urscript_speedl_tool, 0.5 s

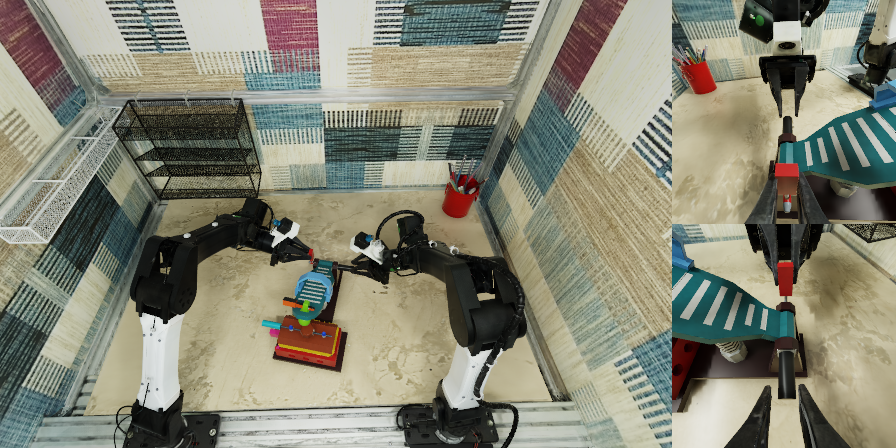R 41 777 487, -85 51 16, 19 0 98, 23. L -89 753 514, 95 26 -17, -19 3 -98, 15. Camera 881, -1 77 63, 100 2 0

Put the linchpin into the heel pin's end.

speedl(in_tool([0.000, 0.000, 0.000, 0.00, 0.00, 0.00]), a=5) # right
rq_move(193) # right
speedl(in_tool([-0.010, -0.001, -0.002, 0.00, 0.05, 0.00]), a=5) # left
rq_move(255) # left
